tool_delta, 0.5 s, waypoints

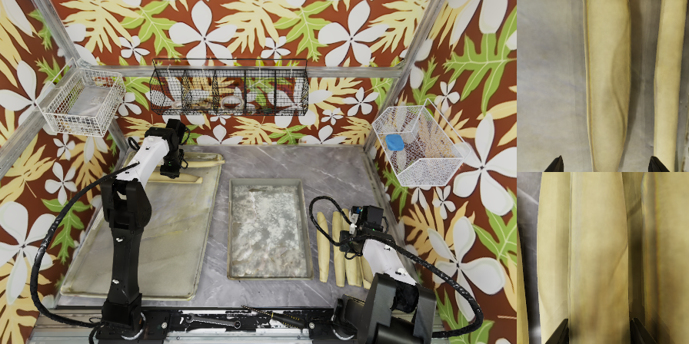R 313 837 360, 6 92 38, 99 -1 -14, 38. L -330 776 633, -22 95 24, 6 -23 97, 59. Camera 881, 0 78 63, 100 0 0

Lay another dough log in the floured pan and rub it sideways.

R540494450501511498462 L442410463494506542483
